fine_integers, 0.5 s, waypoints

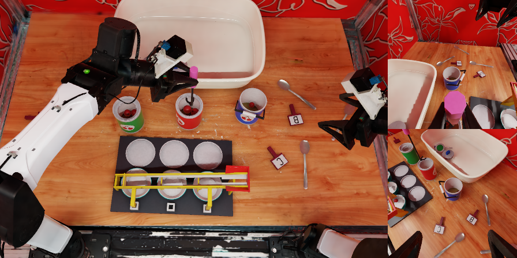R 279 -302 262, 49 59 -64, 76 -64 -2, 81. L 355 8 259, 16 -91 -38, -99 -17 -1, 17. Camera -12 18 860, 38 -3 -93, 1 -100 3
27850,-30247,26243,-23180,-10679,-10736,8109,35453,778,25870,16353,-13827,11099,1660

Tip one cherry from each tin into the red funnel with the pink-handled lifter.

27856,-30227,26267,-23174,-10678,-10741,8235,35456,818,25044,16433,-13867,11132,0
